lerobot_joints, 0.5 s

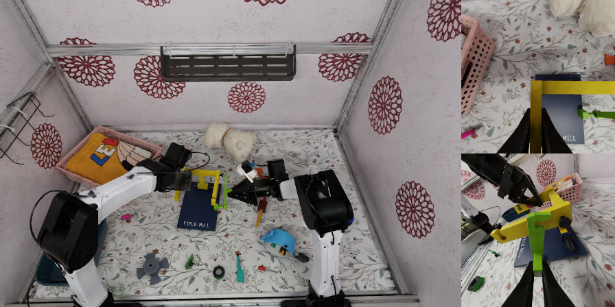R joints 11 120 60 11 -73 -22, 367 -65 86, 0 97 -22, 91 -9 -40, 11. L joints -30 105 77 -36 -11 -21, 398 114 120, 50 -6 -86, -12 -99 0, 12. Camera -136 -55 900, 65 -1 -76, -2 -100 0
{"right_j1.pos": 11.3, "right_j2.pos": 119.9, "right_j3.pos": 59.9, "right_j4.pos": 11.3, "right_j5.pos": -73.0, "right_j6.pos": -22.4, "right_grip.pos": 12, "left_j1.pos": -30.1, "left_j2.pos": 104.6, "left_j3.pos": 77.3, "left_j4.pos": -35.5, "left_j5.pos": -11.4, "left_j6.pos": -20.6, "left_grip.pos": 14}

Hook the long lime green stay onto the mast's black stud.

{"right_j1.pos": 11.3, "right_j2.pos": 120.1, "right_j3.pos": 59.4, "right_j4.pos": 11.5, "right_j5.pos": -72.6, "right_j6.pos": -22.4, "right_grip.pos": 0, "left_j1.pos": -30.1, "left_j2.pos": 104.6, "left_j3.pos": 77.3, "left_j4.pos": -35.5, "left_j5.pos": -11.4, "left_j6.pos": -20.6, "left_grip.pos": 0}
